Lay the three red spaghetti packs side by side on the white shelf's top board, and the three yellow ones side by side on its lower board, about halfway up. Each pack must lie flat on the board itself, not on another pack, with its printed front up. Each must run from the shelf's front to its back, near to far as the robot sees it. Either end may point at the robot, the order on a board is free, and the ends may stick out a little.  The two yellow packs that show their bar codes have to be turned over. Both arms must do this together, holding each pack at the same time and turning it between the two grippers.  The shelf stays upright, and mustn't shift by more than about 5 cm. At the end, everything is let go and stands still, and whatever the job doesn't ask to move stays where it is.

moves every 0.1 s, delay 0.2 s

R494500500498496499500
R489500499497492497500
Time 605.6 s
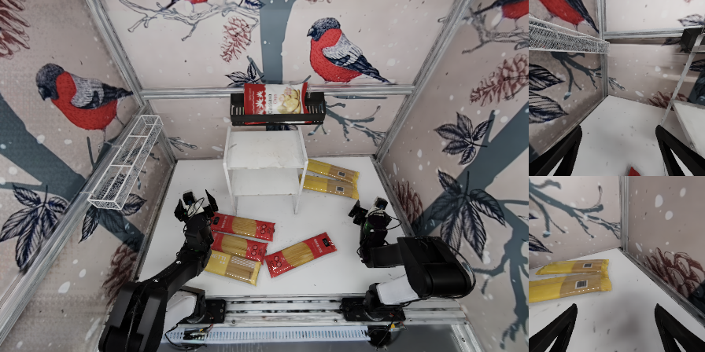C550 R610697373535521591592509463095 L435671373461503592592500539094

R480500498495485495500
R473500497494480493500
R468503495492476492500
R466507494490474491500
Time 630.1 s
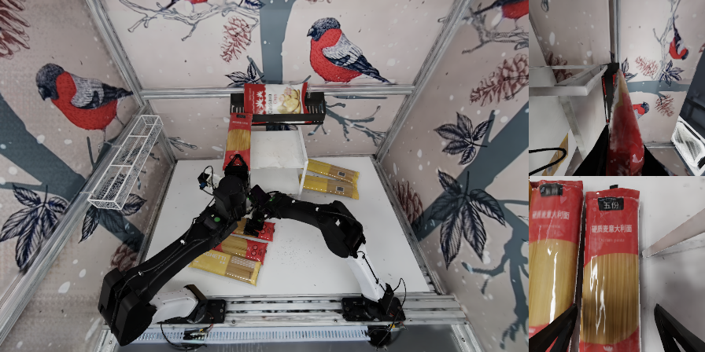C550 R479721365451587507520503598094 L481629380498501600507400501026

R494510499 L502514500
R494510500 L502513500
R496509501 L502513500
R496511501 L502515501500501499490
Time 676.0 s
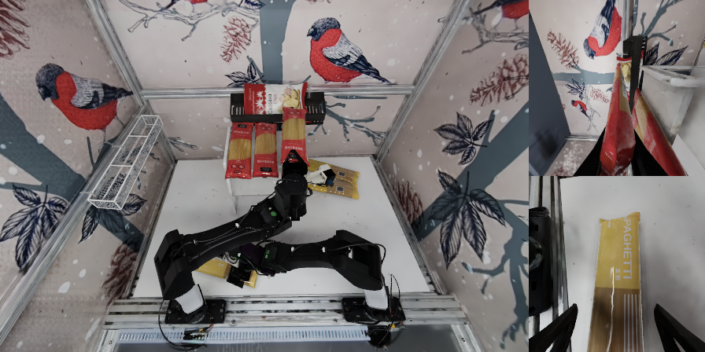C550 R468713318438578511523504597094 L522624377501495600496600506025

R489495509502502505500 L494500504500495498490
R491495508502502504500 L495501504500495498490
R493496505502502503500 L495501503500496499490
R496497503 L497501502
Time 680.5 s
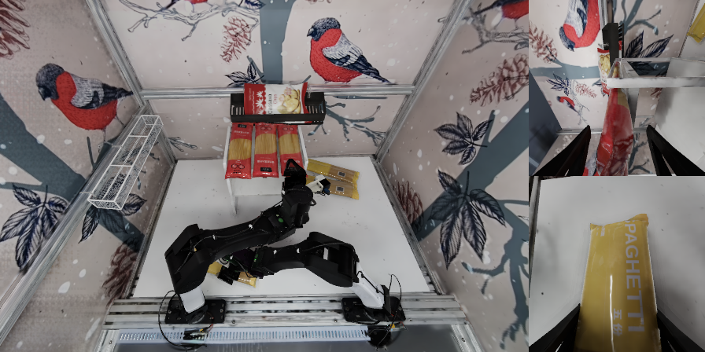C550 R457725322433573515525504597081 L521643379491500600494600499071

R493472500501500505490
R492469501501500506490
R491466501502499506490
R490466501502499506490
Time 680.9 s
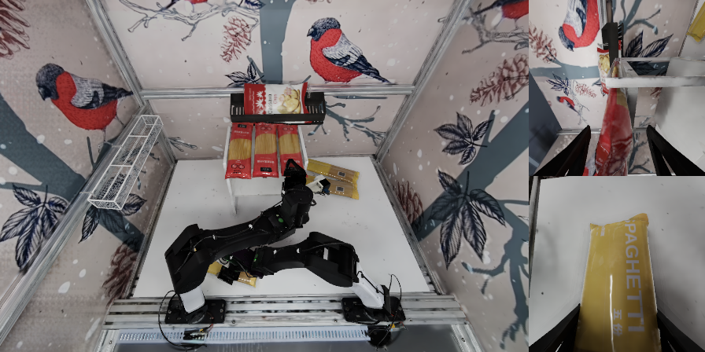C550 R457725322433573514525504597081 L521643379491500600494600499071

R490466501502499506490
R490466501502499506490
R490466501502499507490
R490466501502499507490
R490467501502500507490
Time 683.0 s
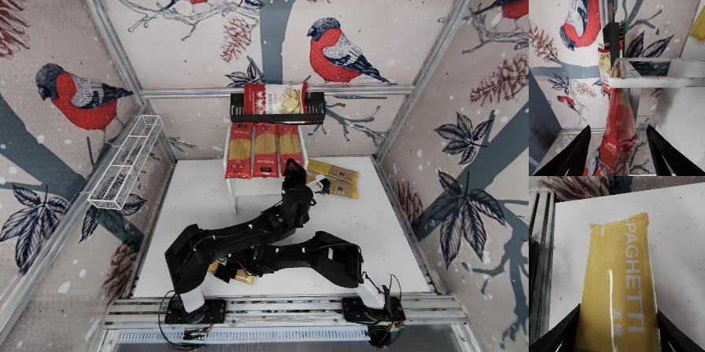C550 R454717322430569515524504597081 L521642379491500600495600499071

R501503500
R500502500
R501503500
R501502500
R501502500
R501502500
R500498500501500502490 L498501492497503498500
R500494500501500505490 L497501484494506497500
R501492499502500507490 L495500476490508495500
R504491498502500507490 L491496470489510494500
R508491497502500504490 L488496469488510493500
R508488498502500503490 L487500471487510493500
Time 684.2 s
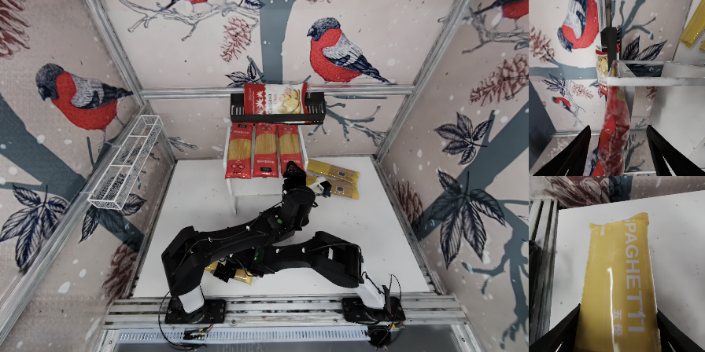C550 R454716322426566516524504597081 L521642375496506600500600494071

R509485498502501502490 L488505472486510494500
R510486498503501502490 L488507472485509494500
R514488497503502500490 L487505472485509493500
R516490495503502499490 L485502472485508491500
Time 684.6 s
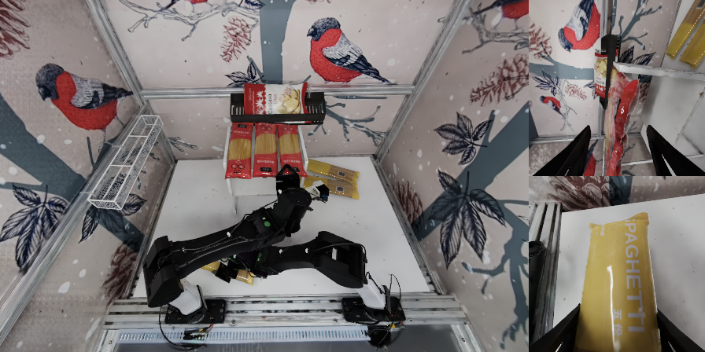C550 R455713322425564517524503597081 L519640367506516599509598484071

R518489493503502498490 L482502472483507488500
R519488491503502498490 L480504472482507487500
R520487489503502497490 L479508473480506486500
R522487488503503496490 L478512474479505486500
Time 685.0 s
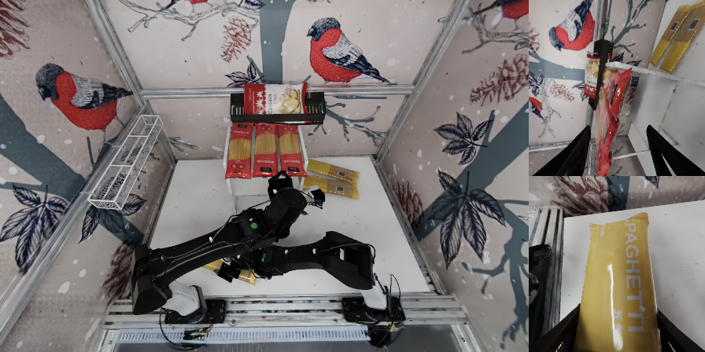C550 R458707321424562520526501597081 L516640358517529594522592467071

R527489487503503494490 L477516477479504485500
R532491487503504493490 L477518478478504485500
R536494487503504493490 L475521482478502485500
R538496488503504492490 L476526483477502486500
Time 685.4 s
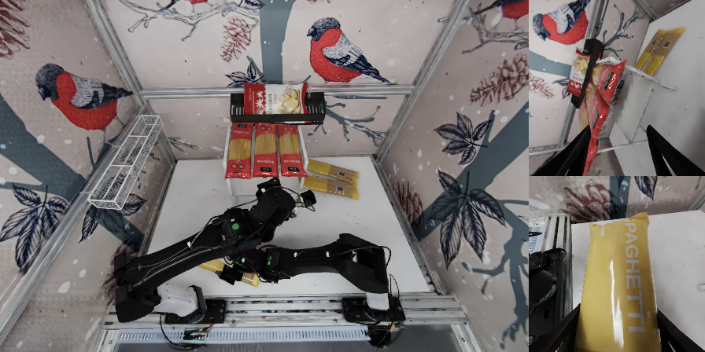C550 R462700317424561522526498596081 L512641352526540588533582453071

R538501490503504492490 L478532484476502487500
R537504491503504492490 L479537484476502488500
R537507493502503492490 L480539485476502488500
R537510495502503492490 L481538485476502487500
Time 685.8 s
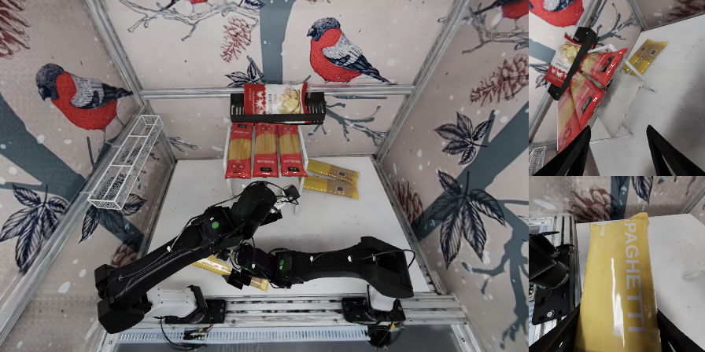C550 R470694313425561525528495596081 L506644349533551579547564439071

R536512496502502492490 L482538485476502486500
R536513497502502492490 L484538485476502485500
R535515498502501492490 L486539485476502485500
R534516498503500492490 L487539485477503485500
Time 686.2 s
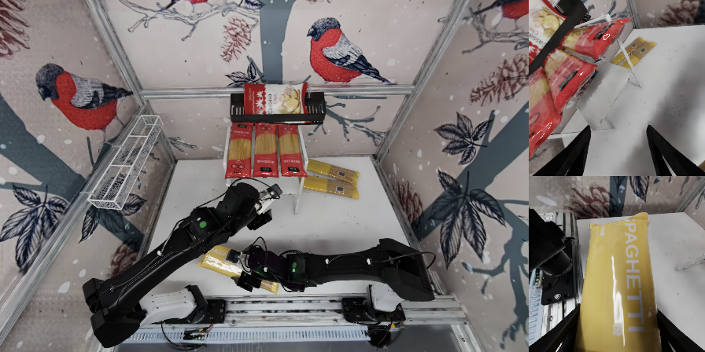C550 R479692312426562526528494596081 L500653347540561569557543430071

R533516500503499492490 L489538485477503484500
R533517502503498491490 L490536485478503483500
R532517503502498491490 L492534486479502482500
R532517504501497491490 L493532487480502481500
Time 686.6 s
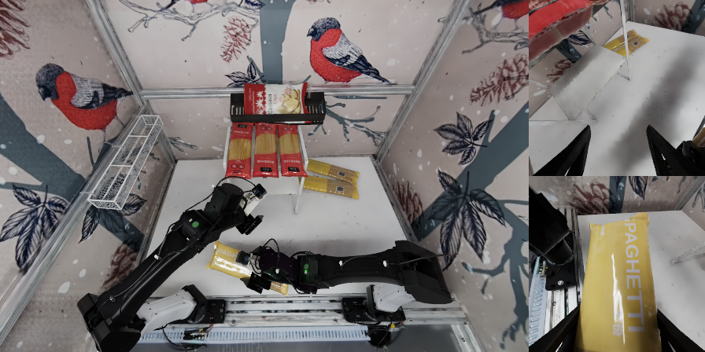C550 R487691310426562526527492596081 L493665345548569554565514425071

R532517505501496491490 L494530489481502481500
R531518505501495491490 L494528491482502480500
R530517505500494491490 L495525492483502479500
R529517505500494490490 L496524493483502479500
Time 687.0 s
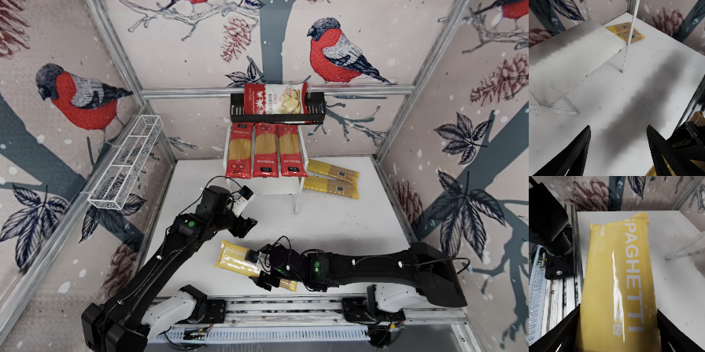C550 R494690313426563525525490596081 L489675345557570544569489429071

R529517506499493490490 L497521494483502478500
R529516506499493490490 L498519495483502478500
R529517506498492490490 L498515494484501477500
R529517506498492490490 L499511493485501477500
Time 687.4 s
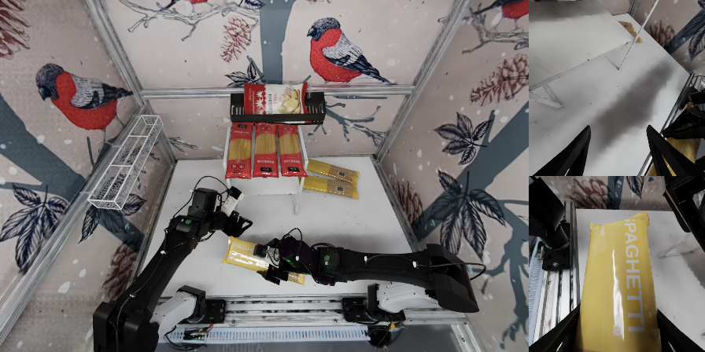C550 R499688317426563524522489597081 L485680346566566537569467436071

R529517506497491490490 L500505491486500476500
R529516506496490490490 L501500490486500475500
R529514506495489490490 L503494488486499475500
R528511506495488490490 L504489487485499475500
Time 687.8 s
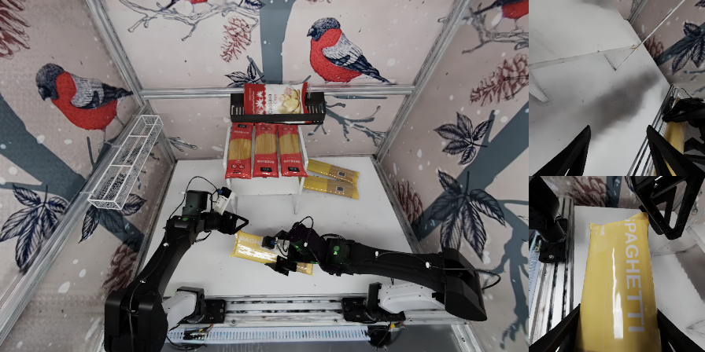C550 R506686323427565522519488597081 L483682348576557533564446446071

R527505506495487492490 L505484485485500475500
R525498507495486494490 L506480484484500474500
R525494507494485495490 L508479482484500475500
R526494507492484495490 L509477480483500475500
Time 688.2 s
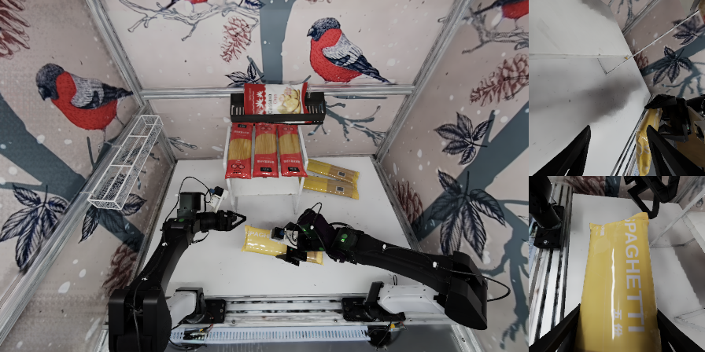C550 R515684331430569517513488598081 L483676348585542531552425459071

R526496505490483495490 L511476479482502476500
R526500503488482495490 L512477480482503476500
R524504500485482496490 L515482479481504478500
R521506495483482496490 L517486478481506480500
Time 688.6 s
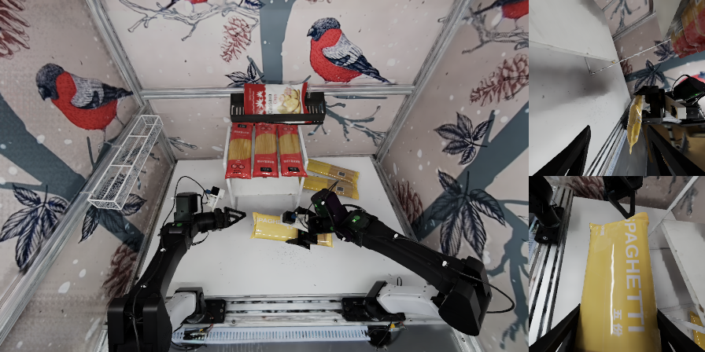C550 R522676340428568515508486599081 L485669346591529529538412471071

R515508489483483497490 L516488480485506484500
R510506484483483499490 L515490483487507487500
R507507482482485500490 L513494484489507490500
R506507482481486501490 L513496484490507491500
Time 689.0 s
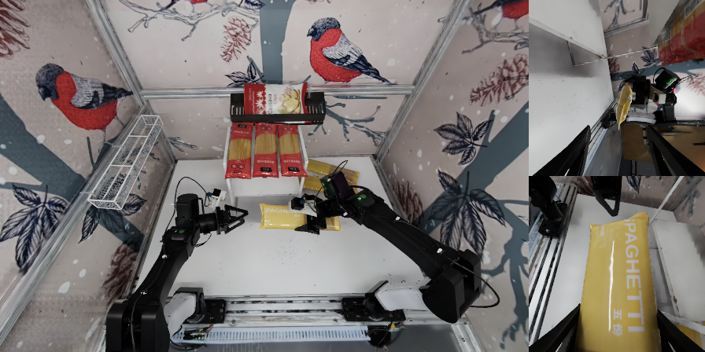C550 R528672346429570508499487599081 L489664343595519525523404485071

R505508482481488501490 L511499485491506493500
R504509480481490501490 L509501486493506494500
R503510479481490501490 L508500487494505495500
R502509479481491501490 L509502487495506496500
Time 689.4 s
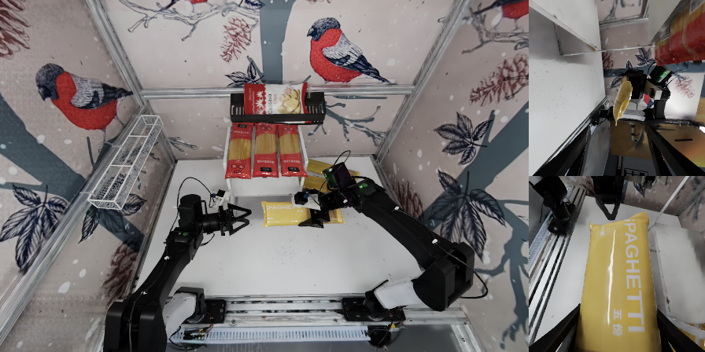C550 R530669349428570502492489599081 L492661342597513520515401493071

R502508481481491502490 L509503487494506496500
R502508481480492502490 L509504487494505496500
R501510479480493502490 L506507489495504497500
R500512477480494502490 L503508490496504499500
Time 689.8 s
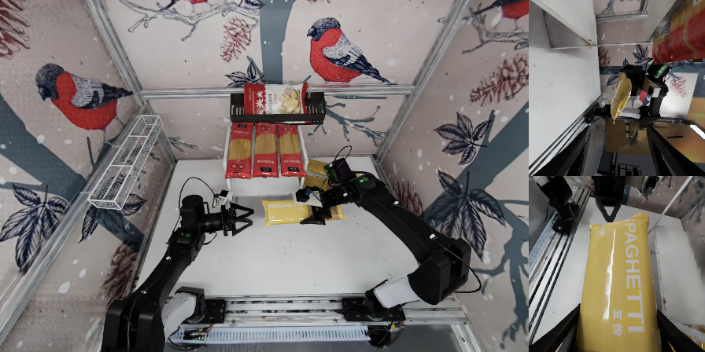C550 R531667350428570499488489599081 L495660341598511517512401496071

R499514476481494501490 L501507492498503500500
R499514476481495501490 L501507492498503500500
R499513477481495501490 L501507492499503500500
R499513478481495501490 L500507492
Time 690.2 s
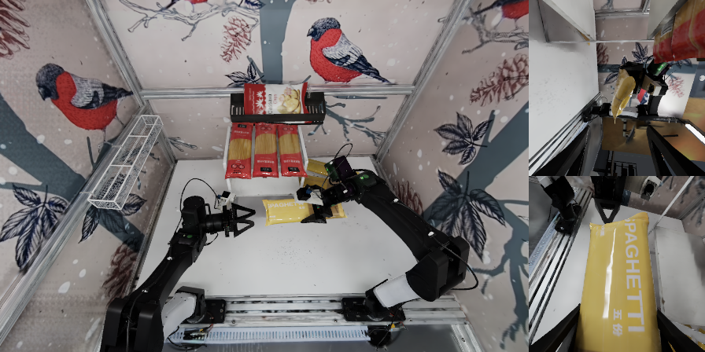C550 R531667350428570498487490599081 L495660340598510516510401498071

R499512479482496501490 L500507493
R500507480486497502490 L500506494
R501501483489498502490 L500503496
R501499485492498502490 L500502497
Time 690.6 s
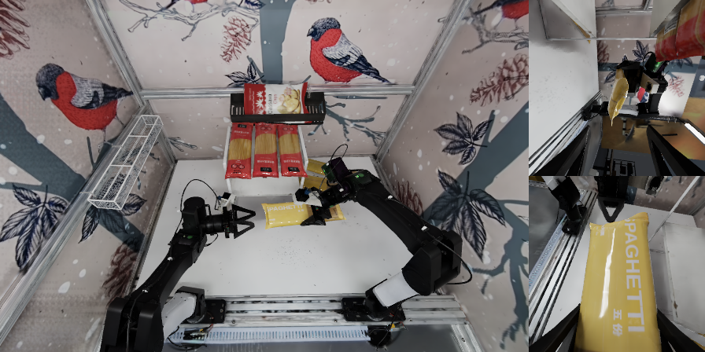C550 R530670347428569489484500599081 L495661339599510514510401499071

R502501489494499500490
R501501493496499500490
R501502496
R501501498
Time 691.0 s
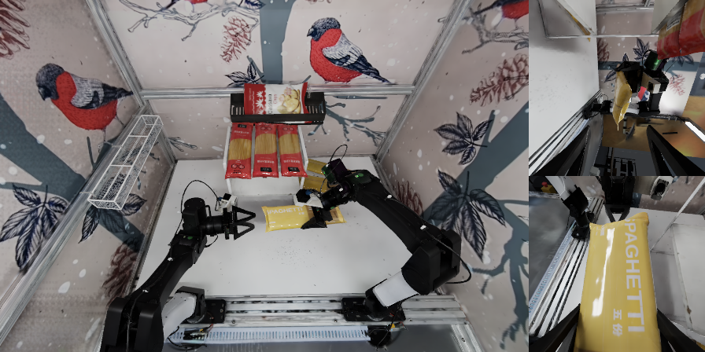C550 R530670345428567484483505598081 L495662338599510513510401498071

hold
hold
hold
hold
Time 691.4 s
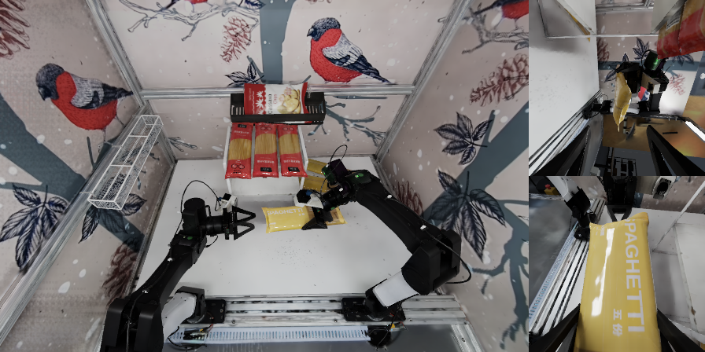C550 R530670344427567483483506598081 L495662338599510513510401498071

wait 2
L510500503
L520500504500500501500
L530501508
L533500515500496502500
L533498519502494502500
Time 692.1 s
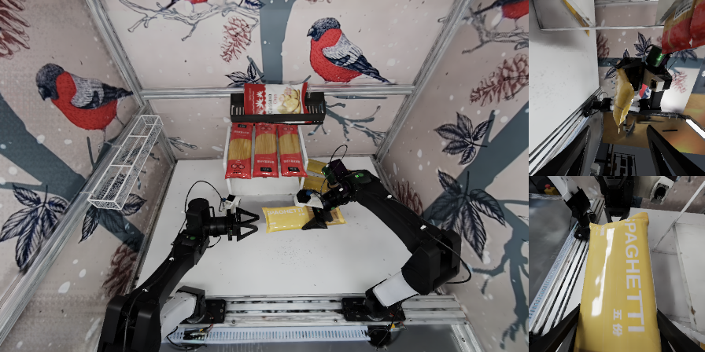C550 R530670344427567483483506598081 L501663336599511508511401500071

L532493522503492501500
L527488523505492500500
L523487523506492499500
L514486521506493498500
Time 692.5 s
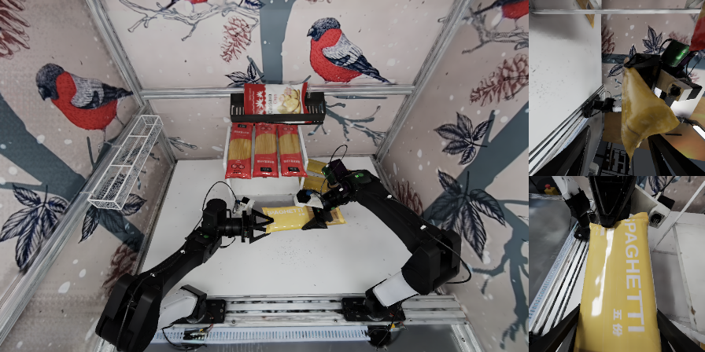C550 R530670344427567483483506598081 L512667336599516507516401503071

L507486518505494497500
L503485515505494497460
L502484513505495497460
L501488512504496498460
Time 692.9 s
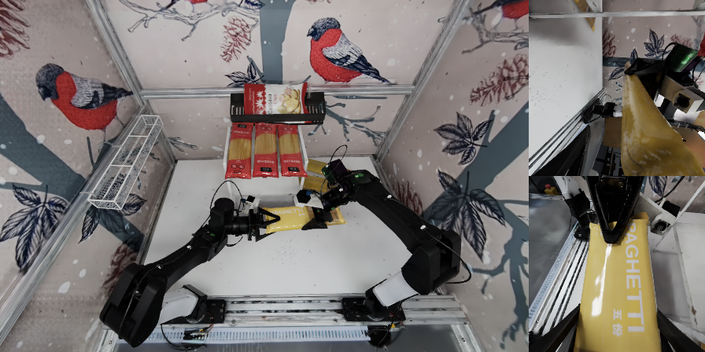C550 R531670344428567483483506598081 L515666339598515509515401500044

R499497502 L499495511500495499467
R499498502 L500496510500496499472
R499498502 L500495509499496499474
R499498501 L500495509500496499474
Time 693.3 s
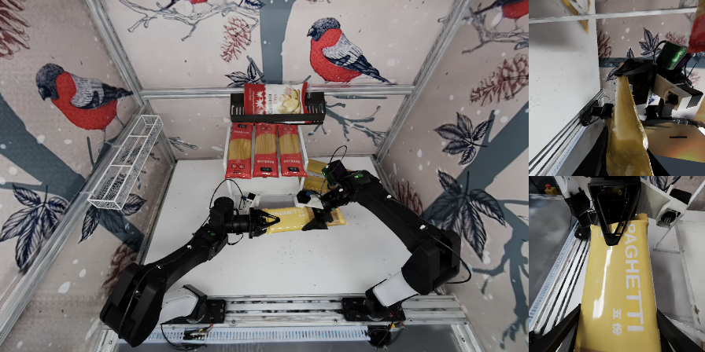C550 R531671344428567483483507598080 L516665339599514509514401498026

R498498501 L500496508500496499474
R498498501 L499496507500496499490
R498498501 L499496507500496500490
R499498501 L499496506500497500490
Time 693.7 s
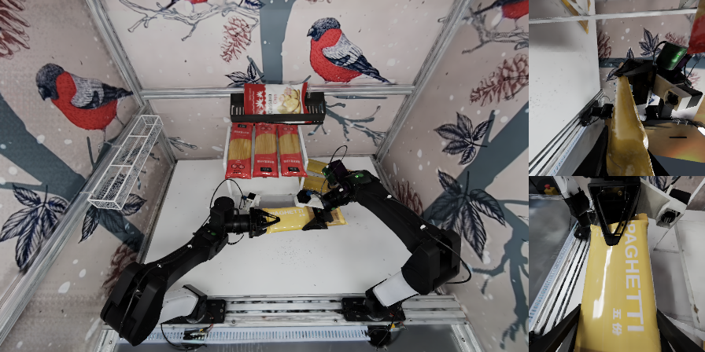C550 R531671344428567483484507598080 L516665339599514509514401498026

L499497505
R499500500501500500515 L499498504
R499501499501499500515 L499499503
R499501499501499500514 L499499502
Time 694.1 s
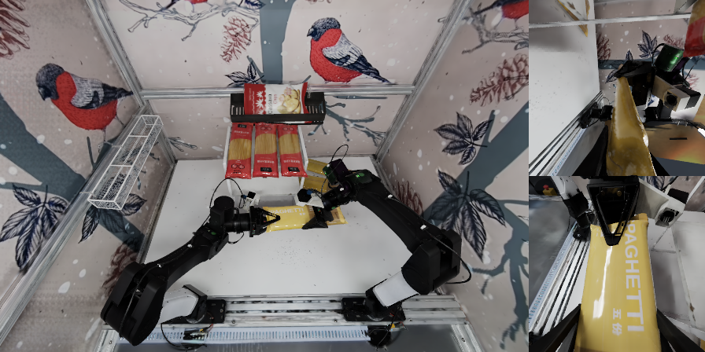C550 R531669345427566485484505599087 L516664341598514512514401500026

R502504496 L500495498504502499490
R504507496497501496500 L502485492510506496490
R506508497497502495500 L506478486513510494490
R506508497497502495500 L506477485513511494490
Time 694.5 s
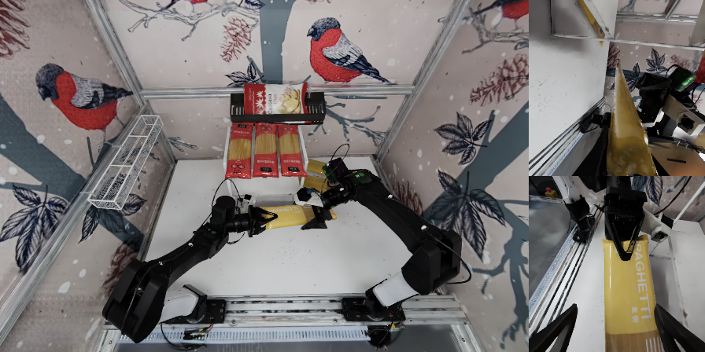C550 R529668345425564485482502598094 L514670346595521521519403513026

R505508498497502495500 L506477486513511494490
R510503500498502496500 L505479486511510494490
R514497502499502496500 L504481488509508495490
R520489504500501497500 L503486491506506496490
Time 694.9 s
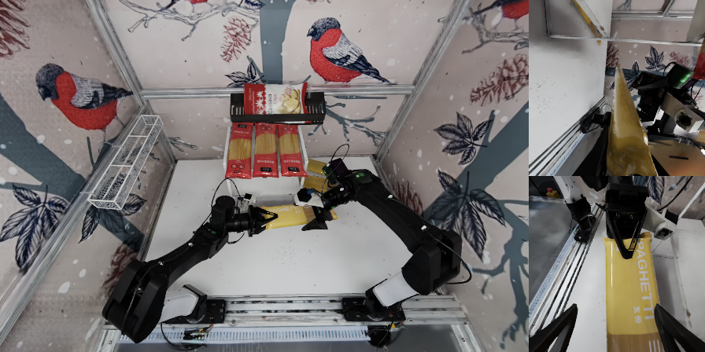C550 R530668344426565483482505598094 L515667344597518517517402505026

R525484506 L503489494505504497490
R532489508500502498500 L492493488505497500490
R534497506499502498500 L480499482504489503490
R536508510498502498500 L468504478502482505490
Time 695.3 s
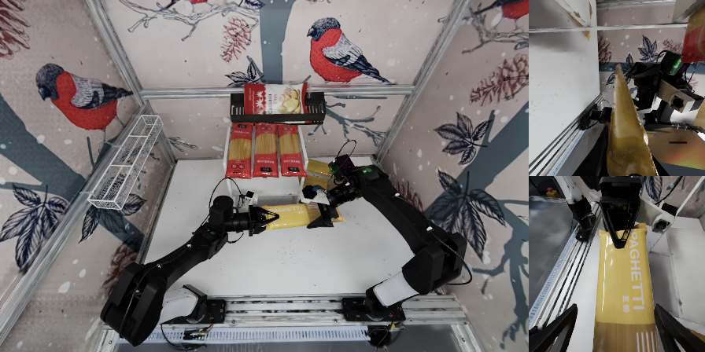C550 R537663346426566487484502599094 L515661339598511514512401494026

R536511514499502498500 L462514480497477507490
R530512517 L467525491491478508490
R527516526500502498500 L468528496488477508490
R526520532500503498500 L468529499486476507490
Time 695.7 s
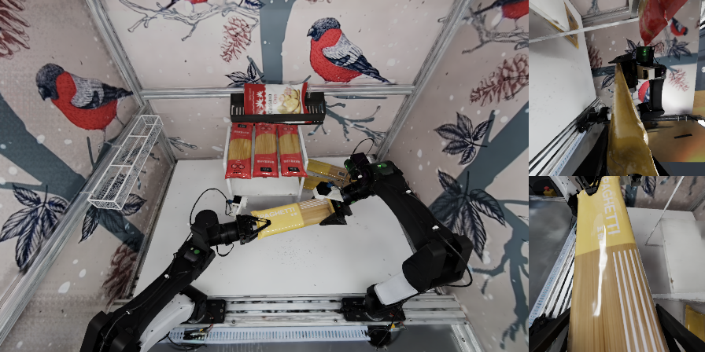C550 R547664348426567489488504599094 L505652329596505527510402482026

R526522535499503498500 L466528500486474506490
R526524537499504497500 L466523505487474504490
R525524538499503497500 L467521511488473503490
R523524536498503497500 L468521517487472503490
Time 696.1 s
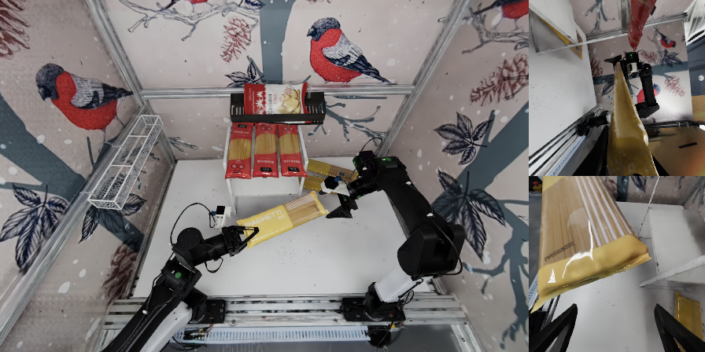C550 R555669360426567492493503600094 L496649322591502542510402481026

R523526537498504497500 L470520524487471502490
R523527537497504497500 L470517529488471501490
R523527537497504497500 L471511531491471499490
R523528539498505497500 L472506535493471498490
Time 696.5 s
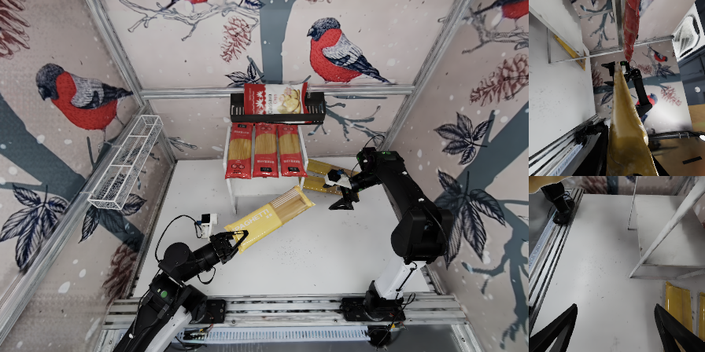C550 R561674371427568495497504600094 L489650324582502557512402486026

R523530537497505497500 L475501538495471496490
R523530536498505497500 L476500540496471496490
R523531538498505497500 L481499545497471495490
R524533538498505497500 L485496549499472494490
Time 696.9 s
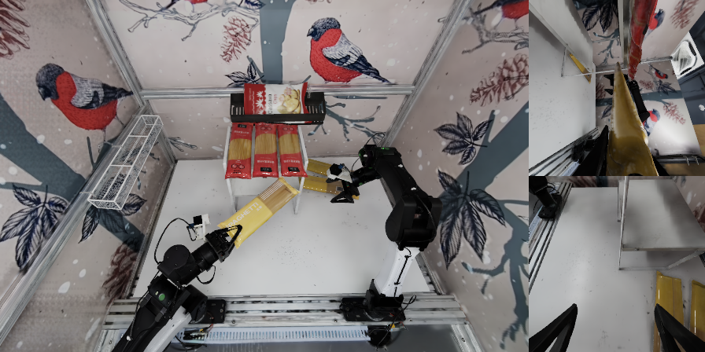C550 R566681382428569498502505600094 L485651331571504570513401492026

R524534539497506497500 L487494551500472493490
R519528527497505497500 L486494540502476493490
R519529525497505497500 L488494539503476492490
R519529527497506497500 L491496541503476491490
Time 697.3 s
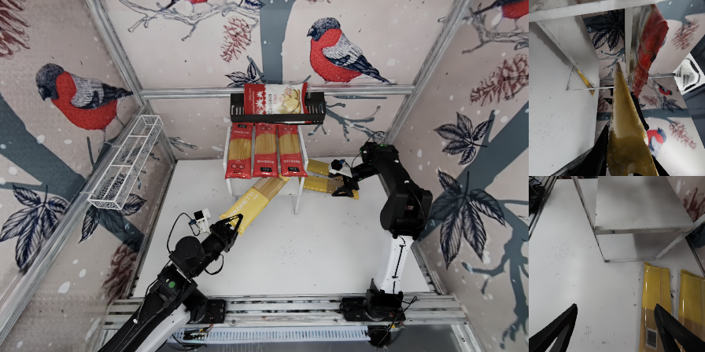C550 R571687393429570501506504600094 L486653342560507580514401497026

R521531531497506498500 L493494543503475491490
R523538533496507498500 L493498548503473491490
R524541532495508498500 L492502548503472491490
R521535526495507498500 L488496540505474490490
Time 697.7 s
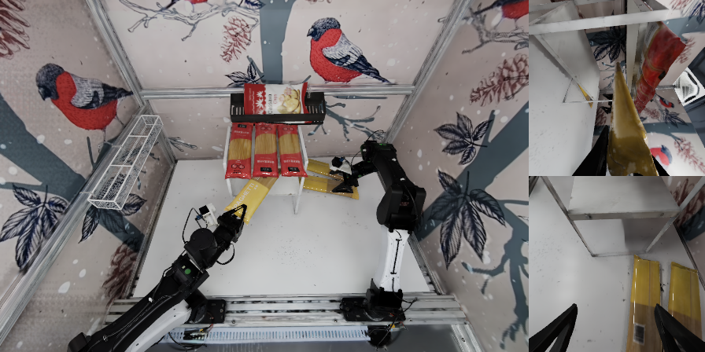C550 R576693402430571505510502599094 L489656353549507587514401501026

R520535525496508498500 L485494541507473488490
R520534524496508498500 L483492541508471488490
R517531519496507498500 L482491535508474489490
R516531517496506498500 L480493531507475490490
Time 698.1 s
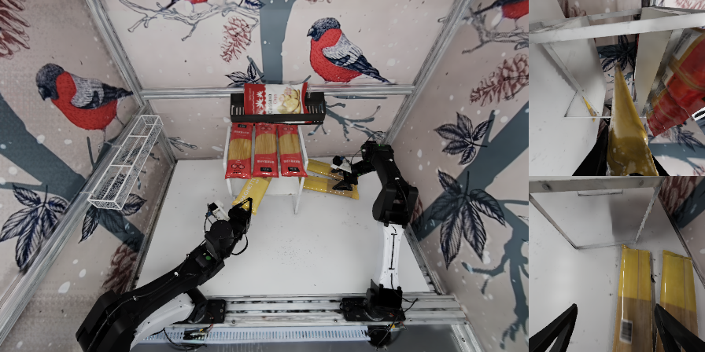C550 R579699409431572508514502599094 L491661363536506593512401501026

R515529513495506498500 L477489526507477489490
R514526512496505498500 L478489526507478489490
R513526509495505499500 L478493524506479491490
R511523504494504499500 L479494518504482492490
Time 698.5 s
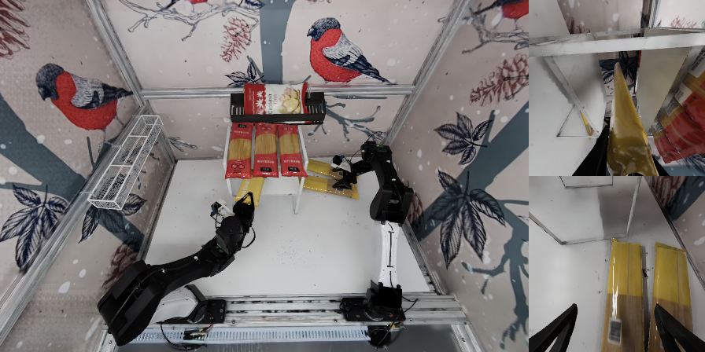C550 R581703415432572512518501598094 L489663370524502597510400500026

R510522501494504499500 L478498515503483493490
R510521500494504499500 L478499513502484494490
R509521500494504499500 L479502514502484495490
R509522500495504499500 L479505514501485496490
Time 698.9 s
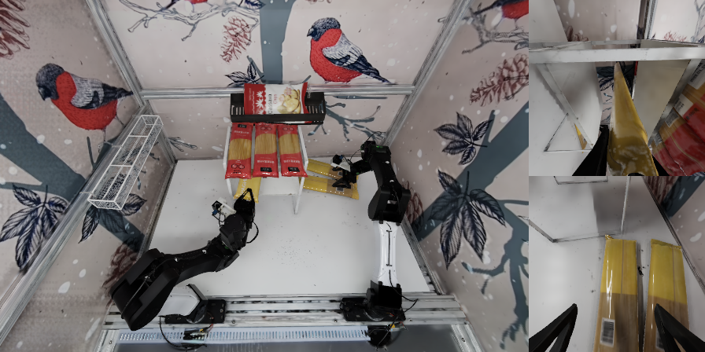C550 R582705417432572513519501598094 L488663374517498599506400497026

R510522501495503499500 L480506514500485496490
R510523501495503499500 L480506513500485496490
R510519502496503499500 L481505511500486496490
R509519500495503500500 L482504509500488497490
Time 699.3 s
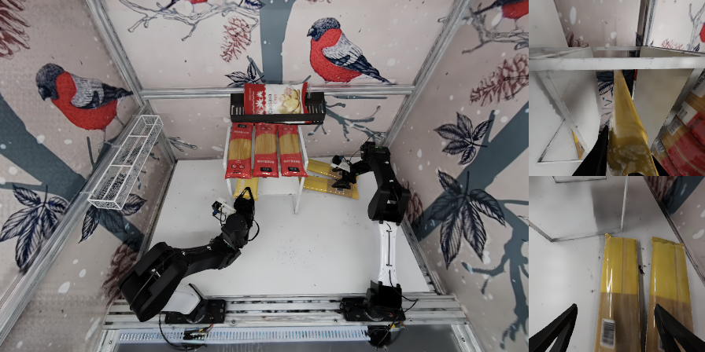C550 R582706418433573513520501598094 L487664376511497599505400496026

R509519499495503500500 L482504507499489497490
R509519499495503500500 L483504507499489497490
R509519499495503500500 L484505506498489498490
R508519499495503500500 L485505506498490498490
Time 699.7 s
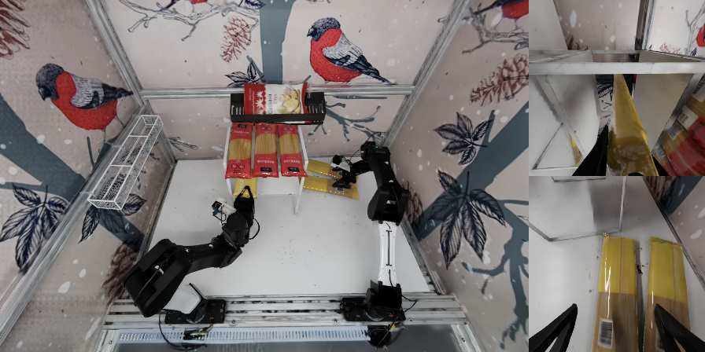C550 R583707418433573513520501598094 L486664377510496599504400495026

R507517499495502500500 L485505506498490498490
R504512499497501499500 L486506505498491498490
R502505499 L489506503498493499490
R499498499 L493505501499495500490
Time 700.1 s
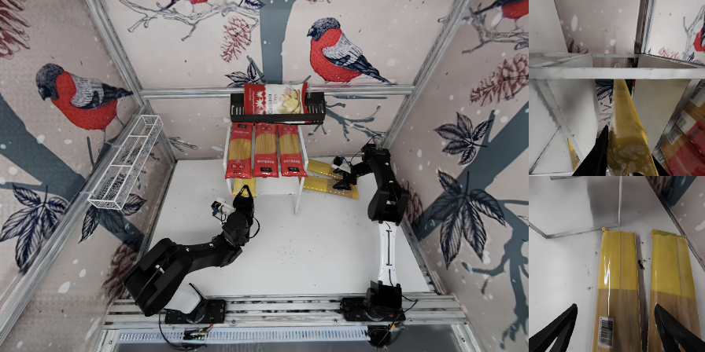C550 R585712418433573512522505597094 L484664378505496600503400496026

R499495499 L496502500
R499495499 L498502500
R499495500 L498501500
R499493501 L498501500
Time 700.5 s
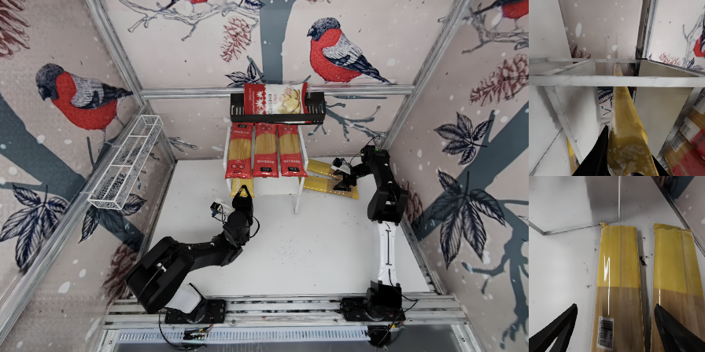C550 R585713417433574510523507597094 L483665379502497600502400496026

R499492502 L498501500
R499492501 L498500500
R499492501 L498500500
R499492501
R499493501
R500494501
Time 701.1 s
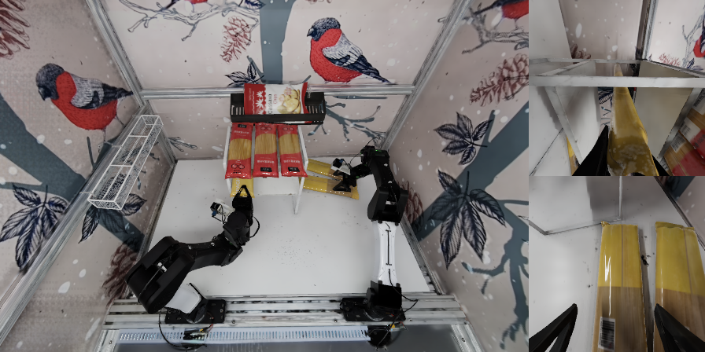C550 R585713417433574511523506597094 L482665379502496600502400496026

R500497501
hold
hold
hold
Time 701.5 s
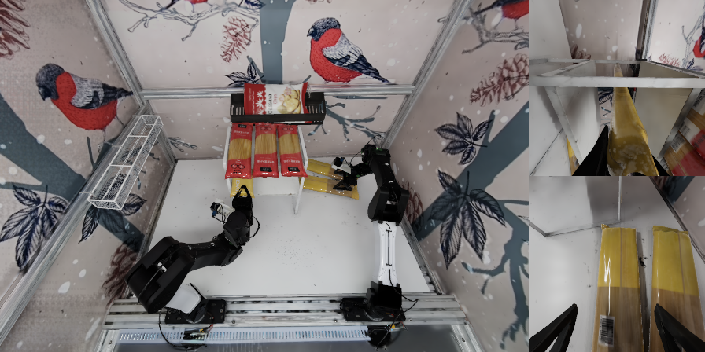C550 R585711417433574512523505597094 L482665379501496600502400496026

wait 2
R498506501499502499500 L498506502
R495511501499503497500 L496512503
R493517502498505494500 L496519503499500500490
R490517505499506492500 L496524502498501500490
R489517509501505493500 L496526500497501501490
